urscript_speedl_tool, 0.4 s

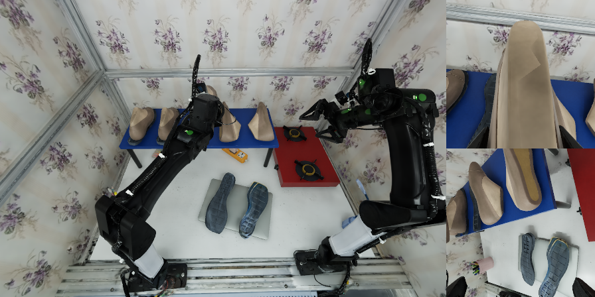R 296 402 439, -51 71 48, 74 65 -18, 94. L -55 419 539, -1 32 95, 99 -12 5, 60. Camera 789, 1 76 65, 100 -1 0

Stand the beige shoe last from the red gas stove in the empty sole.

speedl(in_tool([0.000, 0.000, 0.000, 0.00, 0.00, 0.00]), a=5) # right
rq_move(1) # right
speedl(in_tool([-0.074, -0.103, 0.091, 0.06, -0.13, 0.11]), a=5) # left
rq_move(204) # left
